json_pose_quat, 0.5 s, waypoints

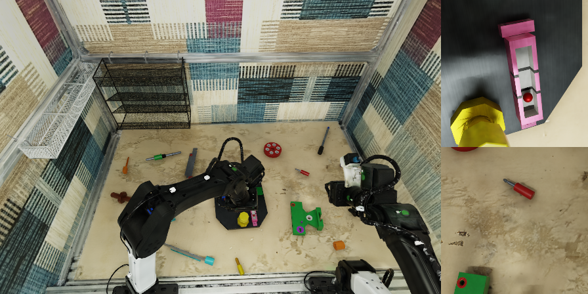R 245 -299 211, 73 4 -68, 1 -100 -5, 53. L 239 -24 102, 6 -28 -96, -11 -96 28, 51. Camera -147 70 872, 65 -2 -76, -4 -100 -1
{"right": {"position": [0.245, -0.299, 0.211], "rotation": [0.024, -0.916, 0.006, -0.401], "gripper": 0.053}, "left": {"position": [0.239, -0.024, 0.102], "rotation": [0.141, 0.988, -0.048, 0.039], "gripper": 0.051}}

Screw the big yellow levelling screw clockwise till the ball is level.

{"right": {"position": [0.257, -0.308, 0.232], "rotation": [0.002, -0.890, 0.012, -0.456], "gripper": 0.054}, "left": {"position": [0.227, -0.015, 0.103], "rotation": [0.011, 0.990, 0.137, 0.013], "gripper": 0.050}}
